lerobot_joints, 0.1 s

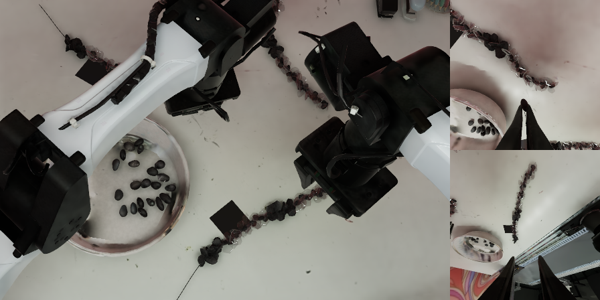R joints 28 84 78 -86 -11 78, 193 -172 171, -12 14 -98, -79 -62 1, 35. L joints -45 143 136 -80 -9 -59, 372 -21 59, 14 8 -99, 27 -96 -4, 5. Camera 1 2 853, 34 -8 -94, -4 -100 7
{"right_j1.pos": 27.6, "right_j2.pos": 84.2, "right_j3.pos": 78.0, "right_j4.pos": -85.9, "right_j5.pos": -10.6, "right_j6.pos": 78.3, "right_grip.pos": 38, "left_j1.pos": -45.4, "left_j2.pos": 143.5, "left_j3.pos": 136.0, "left_j4.pos": -79.7, "left_j5.pos": -8.9, "left_j6.pos": -59.3, "left_grip.pos": 5}

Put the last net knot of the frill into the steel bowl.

{"right_j1.pos": 27.6, "right_j2.pos": 84.2, "right_j3.pos": 78.0, "right_j4.pos": -85.9, "right_j5.pos": -10.6, "right_j6.pos": 78.3, "right_grip.pos": 39, "left_j1.pos": -45.7, "left_j2.pos": 142.8, "left_j3.pos": 136.0, "left_j4.pos": -79.1, "left_j5.pos": -8.0, "left_j6.pos": -59.3, "left_grip.pos": 0}
